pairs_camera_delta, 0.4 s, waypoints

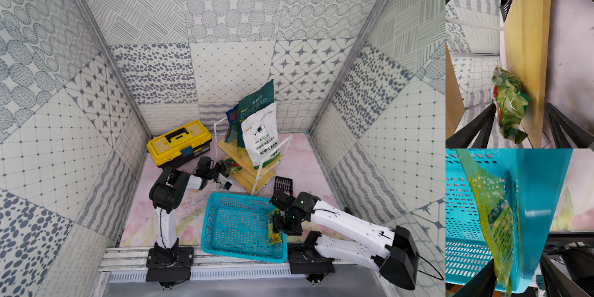R 254 363 735, -11 75 66, 99 13 1, 59. L 37 124 971, 81 -10 58, -30 78 55, 80. Camera 894, -1 -63 -78

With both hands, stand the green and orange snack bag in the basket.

R: position x=-10 y=-7 z=+3 rotation rx=+1.5 ry=-1.8 rz=+1.5 grip=+1 | L: position x=-5 y=-2 z=-4 rotation rx=+0.0 ry=-0.9 rz=-0.3 grip=-1
